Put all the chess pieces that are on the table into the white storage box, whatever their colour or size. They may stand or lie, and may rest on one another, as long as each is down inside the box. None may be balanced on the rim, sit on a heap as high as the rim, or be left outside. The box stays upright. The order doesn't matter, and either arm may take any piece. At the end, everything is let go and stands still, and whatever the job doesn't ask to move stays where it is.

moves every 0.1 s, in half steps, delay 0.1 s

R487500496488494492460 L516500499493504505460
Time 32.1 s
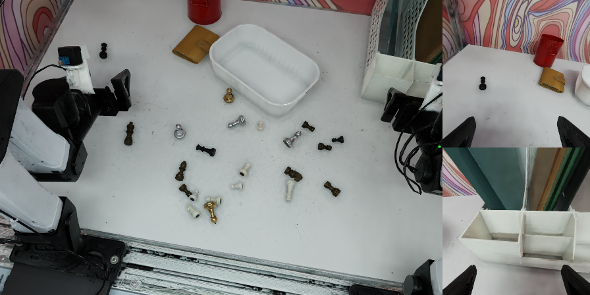C561 R604659374511535593599508485090 L445655383519522596597482485090

R475502494475488484460 L532502496488508510460
R458498491465480476460 L550500495482512515460
R448490495465476472480 L556504496481512520478
R445498489460474471489 L557518492476510523487
R446514481454472472500 L557528490472510523500
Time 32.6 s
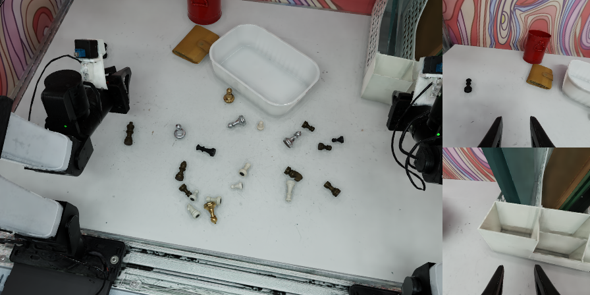C561 R595658373504550586600495498032 L457654382527531591596487476030

R447518477452472472500 L555526488472510523500
R447514477454470472500 L551522491474510525500
R447510475457466473500 L553518491476510525500
R447506475457464475500 L553518489478512522500
R446504473459464477500 L555516488478514522500
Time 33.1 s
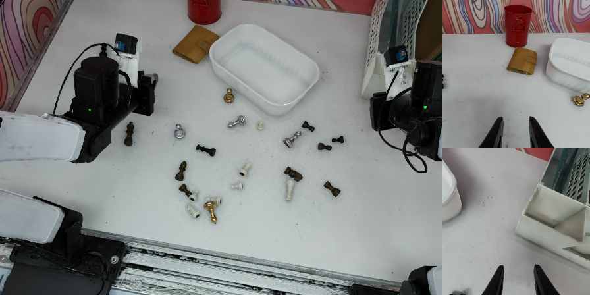C561 R584660371497571571596483522032 L471656380532547582594494467030

R444504473460462479500 L555516488480514522500
R444510471458460481500 L557518490479516520500
R444516469456458483500 L557522490477516520500
R443520467457456485500 L557522488477516520500
R441518466457454487500 L559518488479518520500
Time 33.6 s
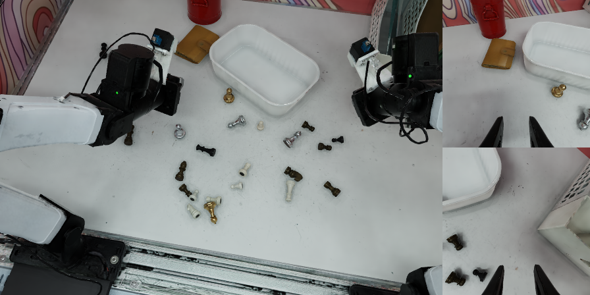C561 R573659369491584553586480547032 L484657379537558572590498456030

R437516465460452491500 L559516488481520520500
R439512466462452494500 L555518488481520518500
R454510468469462497500 L537516489484514515500
R458508469471466499500 L532514488486514513500
R460508471474468501500 L528512489488514510500
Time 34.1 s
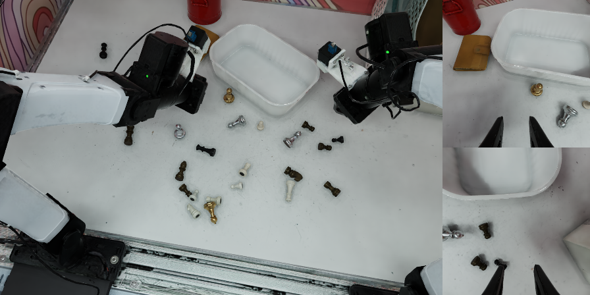C561 R566660367485592536573485567032 L493658378538567564586500448030

R459506475476468502500 L533510490490514510500
R464504478480472504500 L529506491491514508500
R468504477480474504500 L527506491491514506500
R470502479483476505500 L523504492491514506500
R470502481483476505500 L523504494491514506500
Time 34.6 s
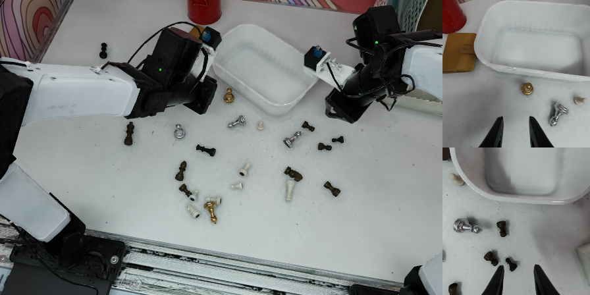C561 R561661365481595525563492578032 L498659377540571558582501443030

R472502481483476505500 L525504492491514506500
R473502483481476505500 L525504492491514506500
R474502482485480505500 L519506491493512505500
R478502481487484504500 L513506492494510503500
R484502480489490504500 L507506493496508503500
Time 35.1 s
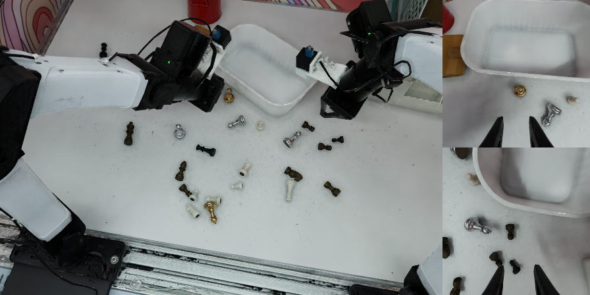C561 R558661364478596518555497584032 L501659377541573554579500439030

R487500486491492506500 L507504495496506503500
R488500490493494505500 L505504495496506503500
R488500490493494505500 L506502497496506503500
R490500492494496503500 L506500497
R493500493 L504500499
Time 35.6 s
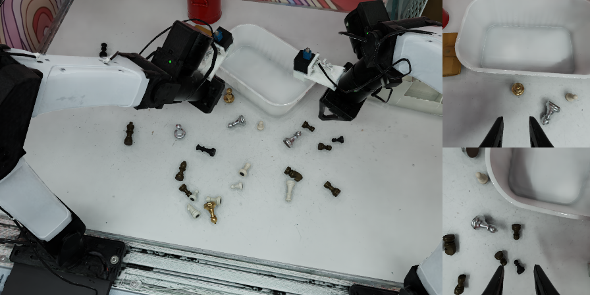C561 R557661363476596515553500585032 L502659376542575552578500437030

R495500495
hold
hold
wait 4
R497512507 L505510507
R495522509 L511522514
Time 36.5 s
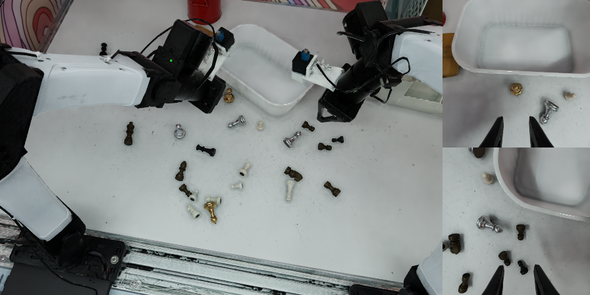C561 R556662362476596513552502586032 L502661376542576551577500436030

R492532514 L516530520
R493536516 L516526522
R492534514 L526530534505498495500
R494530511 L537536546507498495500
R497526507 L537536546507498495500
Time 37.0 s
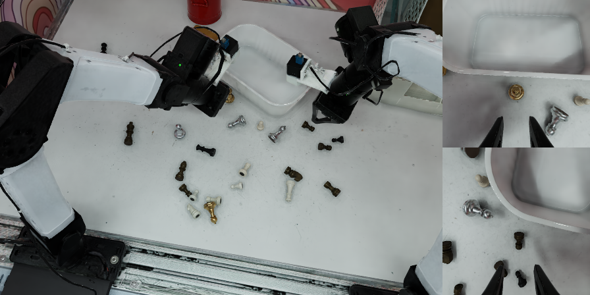C561 R554666365476596513551501586032 L505669380540577549577500437030

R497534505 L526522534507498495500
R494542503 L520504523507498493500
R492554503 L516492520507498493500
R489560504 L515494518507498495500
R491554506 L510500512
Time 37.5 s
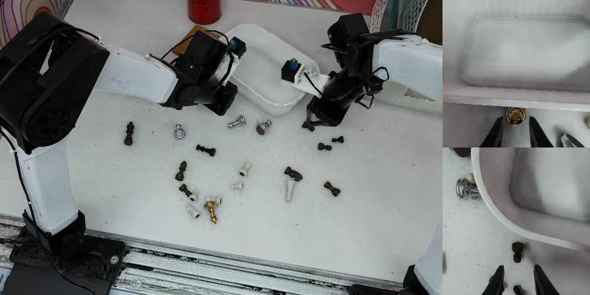C561 R552673366475596513550501587032 L508673384541576550577500437030

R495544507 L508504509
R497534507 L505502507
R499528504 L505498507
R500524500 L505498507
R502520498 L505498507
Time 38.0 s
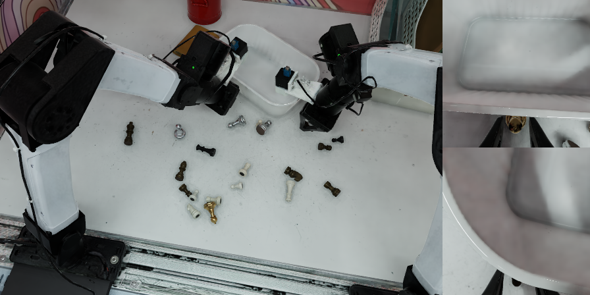C561 R551678367475596513550501587032 L509674385541576551577500436030

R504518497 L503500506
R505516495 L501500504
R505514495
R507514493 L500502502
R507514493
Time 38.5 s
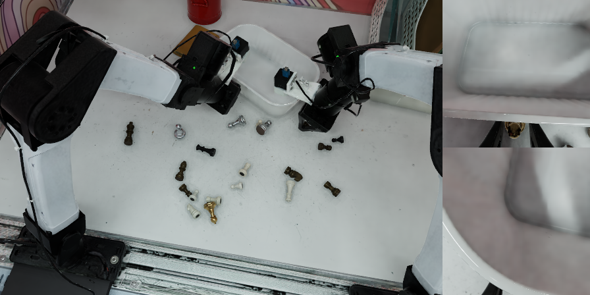C561 R550679368475596514550501586032 L510674385542575552577500436030

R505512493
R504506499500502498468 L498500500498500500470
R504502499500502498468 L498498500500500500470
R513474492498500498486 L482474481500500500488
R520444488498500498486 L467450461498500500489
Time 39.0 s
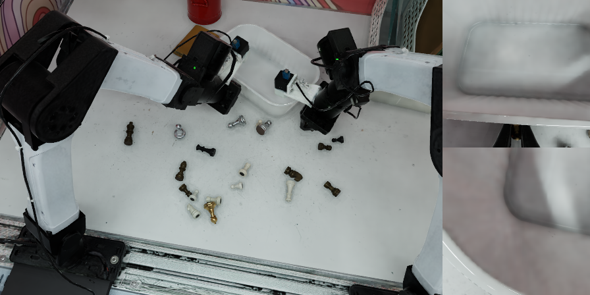C561 R551680367475596514552501586015 L510674385542575552577500437012

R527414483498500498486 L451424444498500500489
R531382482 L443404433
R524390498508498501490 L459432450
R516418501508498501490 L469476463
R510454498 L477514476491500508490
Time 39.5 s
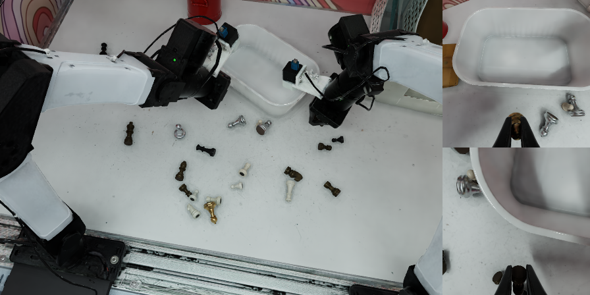C561 R554668364476596512553502585015 L504658378544572554577500436012

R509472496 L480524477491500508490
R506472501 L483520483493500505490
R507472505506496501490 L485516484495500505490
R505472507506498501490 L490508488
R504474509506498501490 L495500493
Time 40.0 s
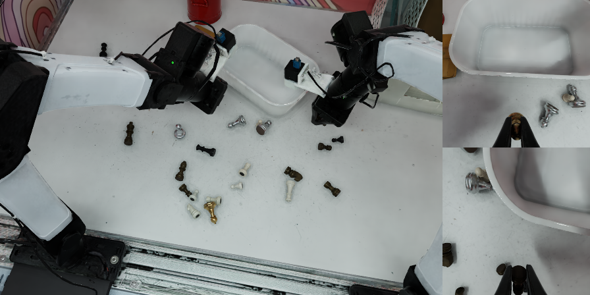C561 R554667363476597511552503586015 L502661376542575551577500436012

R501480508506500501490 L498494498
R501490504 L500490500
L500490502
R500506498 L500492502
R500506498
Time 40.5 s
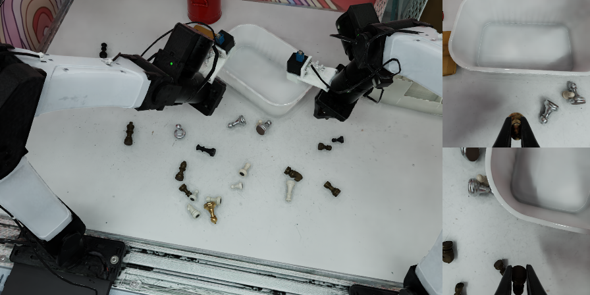C561 R554664365476596514551501586015 L502660376542575551577500436012

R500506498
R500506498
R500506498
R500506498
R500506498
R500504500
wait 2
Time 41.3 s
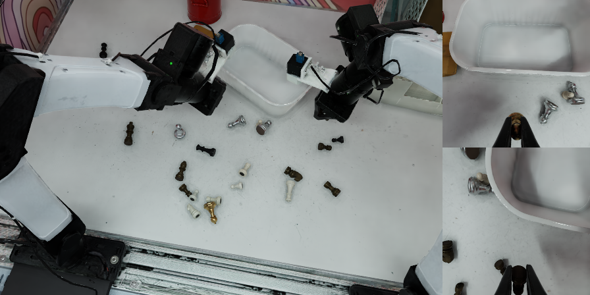C561 R555664364476596514551501586015 L502660376542575551577500436012

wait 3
R498500500 L503472508503504504490
R496496503 L507442515505510507490
R497494505 L519426537508514511490
R495492507 L531420558510516512490
R495492507 L522452543506514511490
R495490509 L519496547499514518490
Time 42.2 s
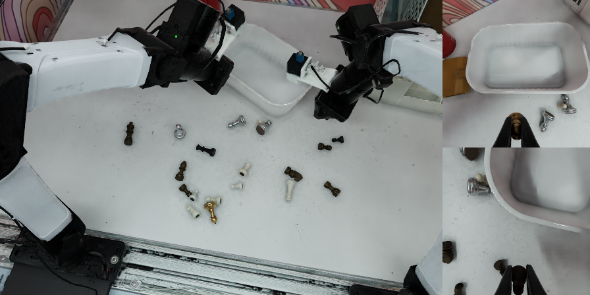C561 R554664365476596514552500586015 L508644384544571555573507432012

R495490509 L517530550494514525490
R495490509497502496490 L526536568495516527490
R494492509 L532530576500516524490
R495496507495502497490 L532534576502518522490
R493498505493500497490 L531542574502518522490
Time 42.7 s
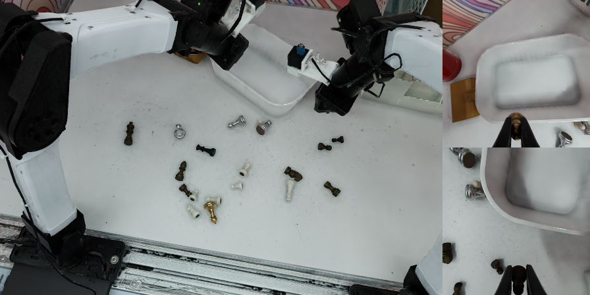C561 R554661367477596516553499585015 L513647396540576552566516427012

R492500503493500497490 L529556572500518522490
R491498504493500497490 L529562570500518522490
R490498502493500497490 L526572564502520522490
R491498504 L523576561502520522490
R489498506 L520586553502520522490
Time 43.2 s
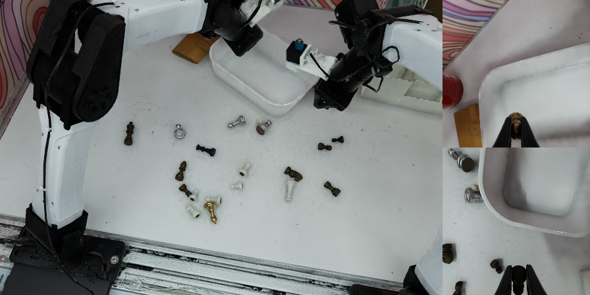C561 R554659369478596515553499585015 L521657411536579550554526420012

R489498506 L517592550504520520490
R489498506495500497490 L510590535503520518490
R489500504495500497490 L505584526505518517490
R489500506495500497490 L504558520506514511490
R489500506495500497490 L504534520507508505490
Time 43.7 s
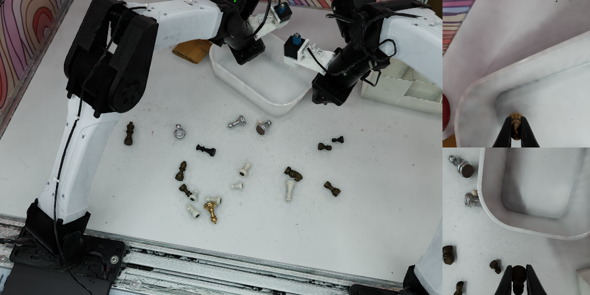C561 R553658370478596516553498585015 L522670414532582547544531416012

R489500508495500497490 L505522515504506501490
R489500506495500497490 L502522514
R489500506493500495490 L498496511497494496516
R491500506493500495490 L494466509492484491516
R491500506493500497490 L483440507490478490514
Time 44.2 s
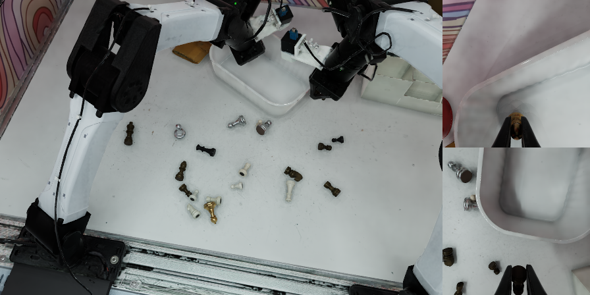C561 R552656372480597516554497584015 L523669415533581548543533416025

R492502503493500497490 L471420507488474488500
R492502501495500497490 L464412502488476490500
R491502504495500497490 L447408499490472490500
R489502504495500497490 L437412497490470490500
R491502504 L446438493490476492500
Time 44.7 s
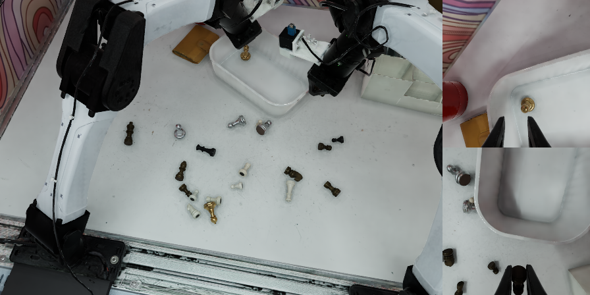C561 R551655373481597515554497584015 L517656416531582549556526421026

R480496524495502493490 L438458493489474494500
R469488544494502489490 L429474490487472494500
R457494565493504485490 L416486486485468495500
R456508561491504483490 L404490487485466495500
R465538545487506482490 L409494490489466494510
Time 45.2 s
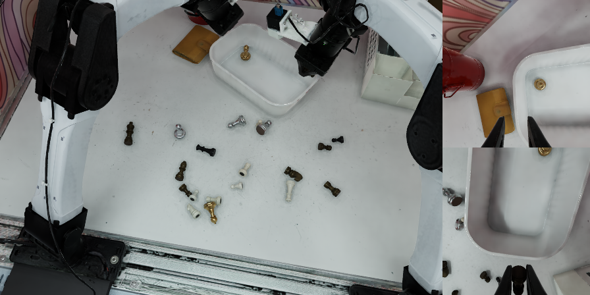C561 R543652387486597519554492583015 L501650415524584548570519432029

R473562533485508482490 L417498492491468494510
R485582519485508482490 L433502492493472493506
R488590514487508486490 L444502494493476493500
R493594505490506490490 L449502497495478493500
R492594510495506493490 L449500499497478492500
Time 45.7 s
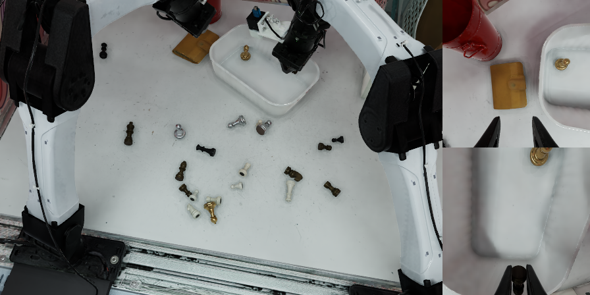C561 R540666392494599513557493582015 L488651414518587546580514442036

R490586510499504496490 L447502499499478492500
R490586510 L449500499499478494500
R491566506 L451500501501478494500
R491546506 L452500503501478494500
R491530506 L450502503501478494500
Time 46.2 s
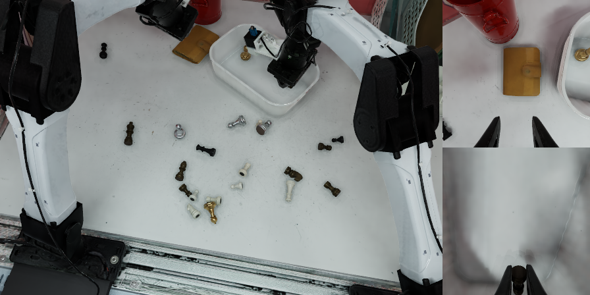C561 R540675393495599513558492581015 L480654412514588546586512451036

R491524504 L448504503501476494500
R493496497498516502515 L450504503501476494500
R493466493499530506515 L450506503501476494500
R489438486499538508514 L456502504503480493500
R486410480499540508500 L458502503503482493500
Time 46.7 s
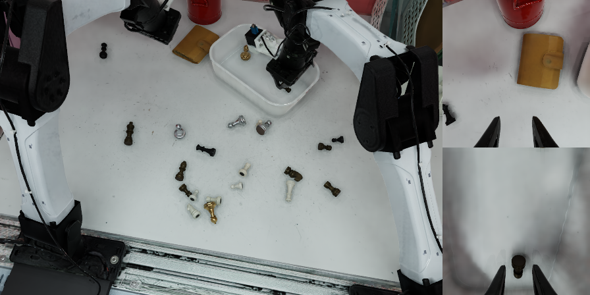C561 R540675393495599513567493574029 L470657412510588546592509462036

R484388478504538509500 L464500504503482493500
R476378466504540509500 L464500504503482493500
R475382450502542510500 L462502503503482493500
R479408451499536508500 L466502502501484496500
R475432439497540509500 L462504503501482496500
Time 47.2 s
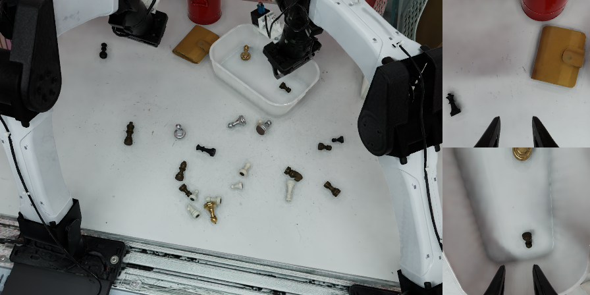C561 R536657387493598516583497555029 L462659411507588546596507471036

R475456427493544507500 L460504503503482495500
R473476415491550508500 L453510498501480496500
R463482417495554507500 L447510499501478496500
R462490423497556509505 L447508501503476493500
R461494432499558508505 L450508503503476493500
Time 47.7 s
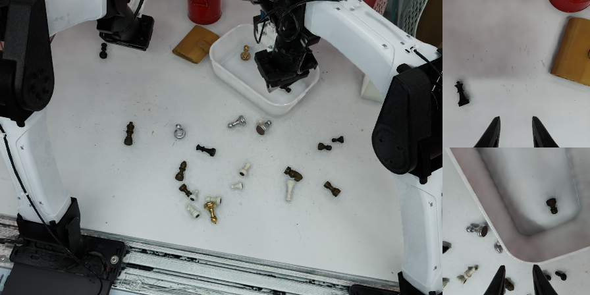C561 R531656370495599510594502533031 L454662411504589546598506481036

R464502437499558508500 L449508501503478495500
R465508439499560506500 L452508503505478495500
R467514439499560504500 L449508501505478495500
R465516439497560505500 L449508501505478495500
R467518439496560503500 L448506503505478495500
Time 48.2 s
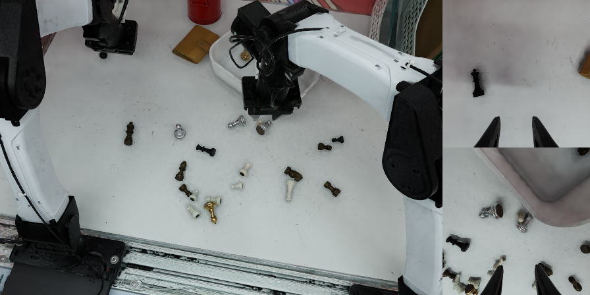C561 R525661355497600505600503500034 L445666409500589546600504493036

R469516440496558503500 L450506505505478495500
R477506459500544502500 L464502504503482495500
R480504465500540500500 L472500503504484497500
R481500471500536502500 L478502502504486497500
R484504468498534500500 L478504502504486497500
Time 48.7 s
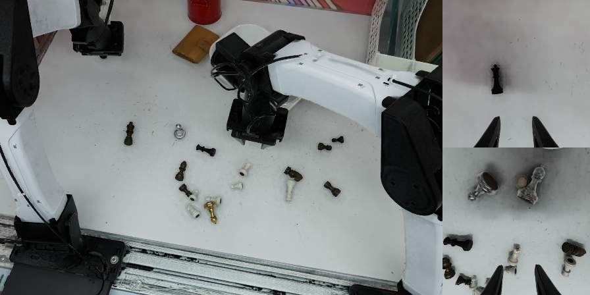C561 R520666345499600502596502473034 L439667410497588547600502502036

R486502468498528498500 L476504500501488496500
R487498474498526500500 L476502502501488496500
R490498477500524500500 L480502502502488498500
R492498479498522498500 L484502501501490496500
R492496479498520498500 L486504500501490496500
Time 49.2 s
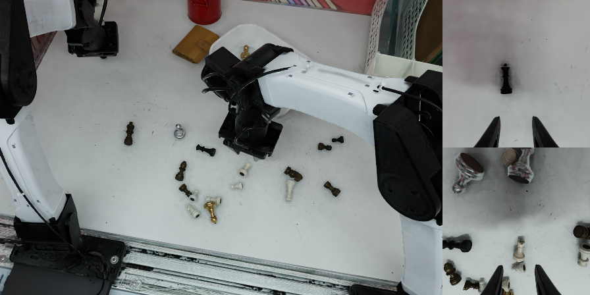C561 R518669341500600501591500459034 L435667410495588547600501508036

R492496479498518498500 L484506499502490498500
R494498477498518498500 L484508499501490496500
R496498478496514499500 L487506498502492498500
R497498484498508498500 L490502500502494498500
R498494490 L494502499
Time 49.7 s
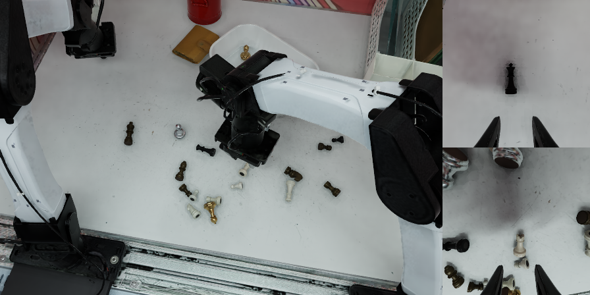C561 R516669338500600500587500450034 L434668410495588547599500511036

R501494492 L494500501
R501494492 L494502499
R501494492 L494500499
R501494494 L494500499
R501494494
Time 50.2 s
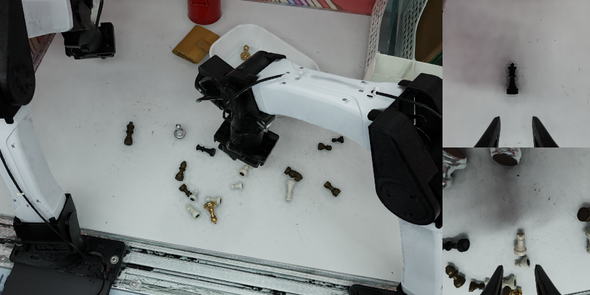C561 R516669338500600500586500450034 L433668409494588547599500512036

R503494495
R504494497
R504496499
hold
hold
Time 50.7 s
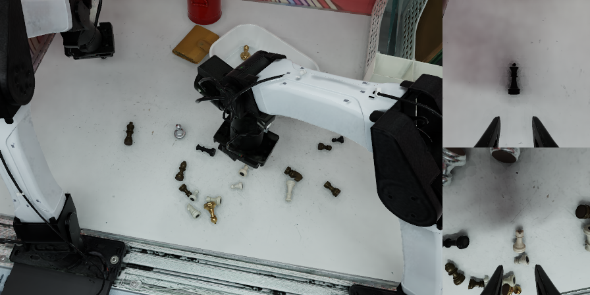C561 R516669337501600499586499450034 L433668410494588547599500513036

hold
hold
R500526500 L499526514
R500550500 L497552529
R498566500 L496572537
R493562505 L496584535494500499500
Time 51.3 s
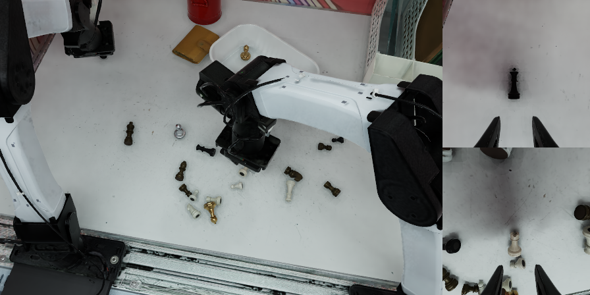C561 R518673336502600498586498450034 L432673412494588548599499513036

R488558510 L496572533
R488550510 L497540531
R491544508 L499520529
R493536505 L502516520
R496532503 L502520514
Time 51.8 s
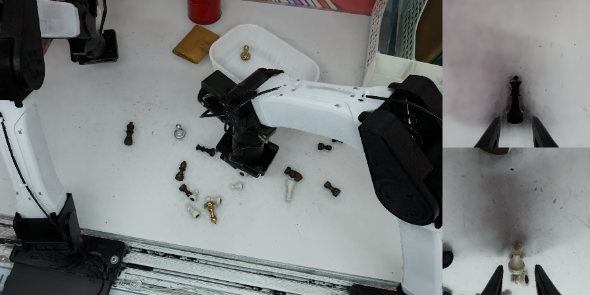C561 R517676337499600500586501450034 L431678415494587548599499514036

R496530503 L502524510
R498530500 L501526508
R500526500 L501526506
R498516500 L501522504
R498504500500500500466 L502510500498502500463
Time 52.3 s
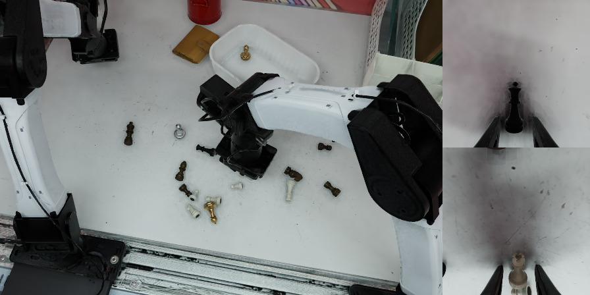C561 R517680337501600499587499450034 L431680416494588547599500514036

R498500500500500500466 L502506500498502500463
R500472498500500500484 L505476481498502500483
R502444498500500500483 L506448464498500500483
R502412498500500500483 L509416446498500500483
R498384502 L510388433
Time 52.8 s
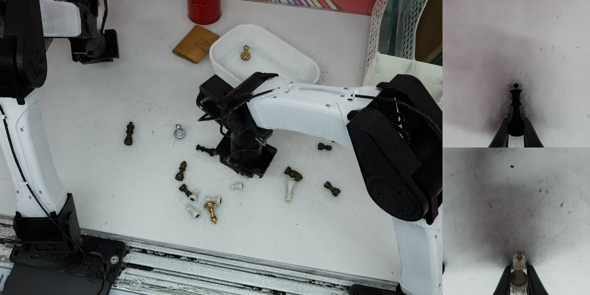C561 R517678336502600498587497450017 L431677414494588546599500514017

R498398502 L509406450
R504422497 L506446464
R511452492 L505492469492500499490
R509468492 L505508473490500500490
R504468497 L504506477492500499490
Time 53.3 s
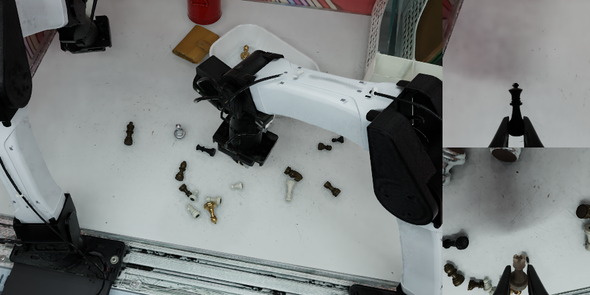C561 R516669337502600498586498450017 L432665410494587549599499514017

R502468500 L505504481
R500470500 L503502485
R496472503 L504498489
R497484505 L503492495
R498496502 L502490500
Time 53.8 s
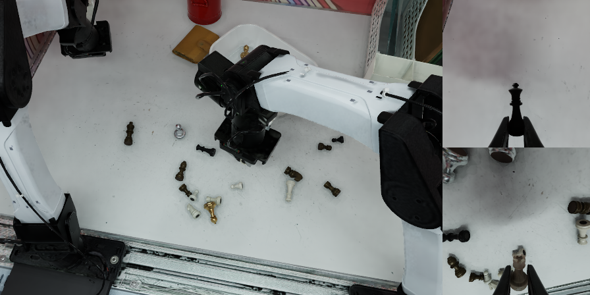C561 R516664337500600500586500450017 L432667408494589545599500514017

R500506500 L500488502
R502506500 L500490502
R500506500 L500492502
R502506500
R502506500
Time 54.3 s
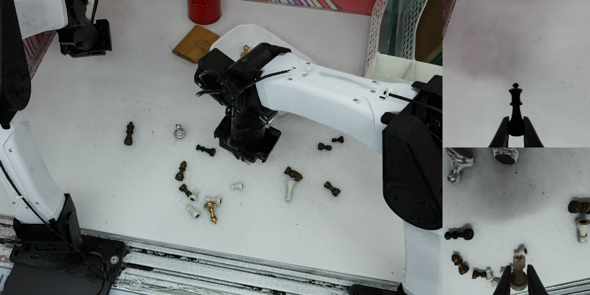C561 R516664337500600500586500450017 L432665408494588546599499514017

R500506500
R502506500
R500506500
R500506500
R500506500
R500506500
R500506500
R500506500
R500506500
R500506500
R505498519 L513498502500504502490
R511492537502500500490 L527496501500508502490
R517482562507500503490 L539494501498510502490
R524470579509500505490 L545490500498512502490
R532464588511500502490 L545486500496512503490
R530464588511498502490 L547480502498512502490
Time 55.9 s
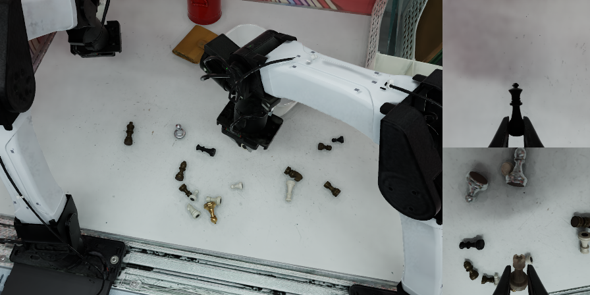C561 R518661349497600505585505448017 L441665407498589545600500506017

R531468582508494501490 L548476506498512502490
R530472580506494501490 L550478505498510502490
R533474582506494501490 L550478505498510500490
R533476582506494501490 L549482503496510501490
R533480582508494501490 L549486503496510501490
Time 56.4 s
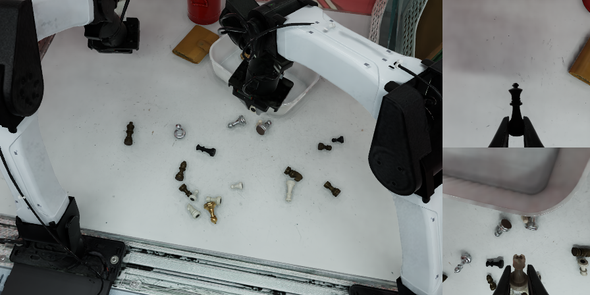C561 R523656366495599512585510449017 L452661407502589545600499496017

R531484582508494501490 L549488503496510503490
R531492584509494503490 L551494501494510503490
R531500584509496503490 L549498501492510503490
R533514582509496503490 L547502502492508503490
R530526578507496503490 L547510502491508504490
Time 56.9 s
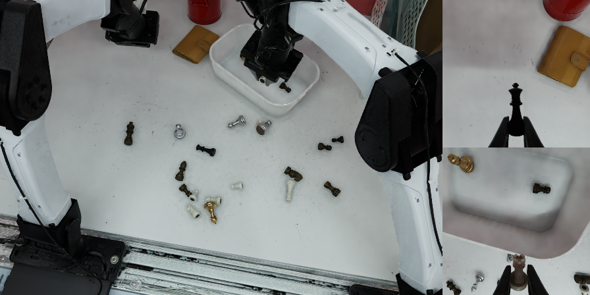C561 R528657383494598517585514450017 L464656407507589545599499488017

R524544569507494503490 L547514500491508504490
R517556562507494505490 L549514499491510504490
R509566549507494505490 L549512501492510503490
R503574542507496507490 L549512501492510503490
R500576533507496507490 L551512503492510503490
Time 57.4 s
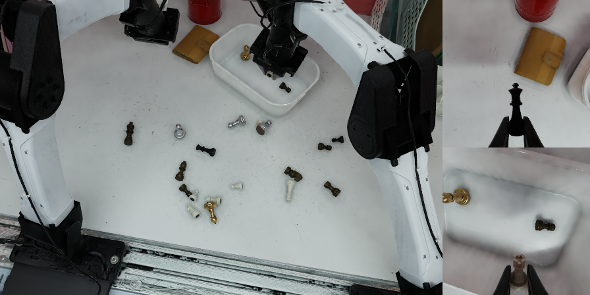C561 R532667390494598519586514451017 L474654407510589543598499480017

R499570527505496507490 L551514501492510503490
R497544527507496507490 L553516501492510501490
R497522527507498507490 L553516501490510502490
R498508523507498507490 L553518503492510501490
R499506516505498505490 L555518502492510501490
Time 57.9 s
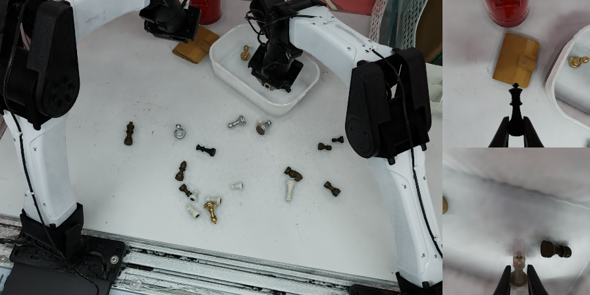C561 R531676392494598520586516452017 L486653407514590542596498472017

R504476509501510508516 L555520498492510503490
R505444505500522510516 L555522498492510501490
R505444505500522510514 L536522500492508501490
R512424500498526511500 L531524501492506501490
R522414488495526509500 L529524503492506503490
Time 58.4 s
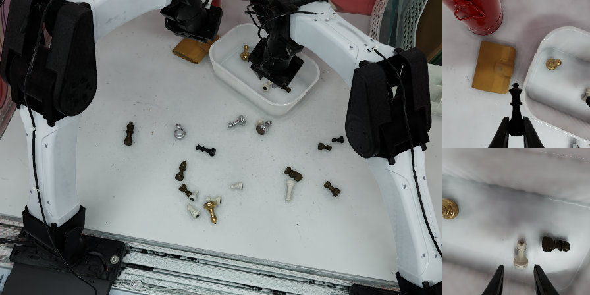C561 R531672392494598520582517446032 L495653406517590540594498466017

R529400483494530509500 L535524504492508503490
R539394471494534511500 L551526501492512501490
R548388459494536511500 L567530498492514501490
R542402462496532511500 L557532498492514501490
R549416455494534509500 L560538497494514503490
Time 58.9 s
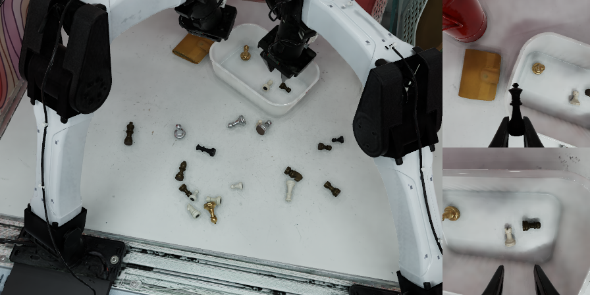C561 R538658387495598517570515430032 L506653407521590539591497459017

R553436446491536508500 L564542497492516503490
R557456441487538508500 L573552501494518503490
R555460445491536508500 L579560500494520503490
R542460462497530509500 L570576496494522503490
R532462472499524508500 L565584499496522503490
